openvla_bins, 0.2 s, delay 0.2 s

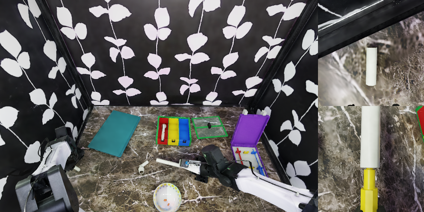R 145 295 756, -53 26 81, 23 -87 43, 14. L -418 278 779, -29 57 77, 42 -65 63, 36. Camera 836, -1 -70 -72

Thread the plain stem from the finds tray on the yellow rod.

122 120 136 120 150 158 0 128 128 128 128 128 128 100
